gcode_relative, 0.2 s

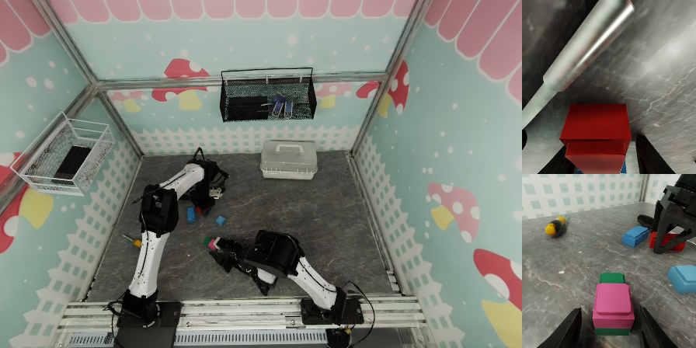R 220 104 23, 52 83 -22, 85 -53 0, 53. L 398 190 14, -21 19 -96, -71 -71 1, 50. Camera -100 -79 898, 62 0 -79, -1 -100 -1

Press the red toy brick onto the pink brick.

T1 G91 G1 X0.1 Y0.0 Z-0.3 A0.1 B0.0 C0.1 S53.1
T2 G91 G1 X0.0 Y0.0 Z0.1 A0.0 B0.0 C0.0 S50.5
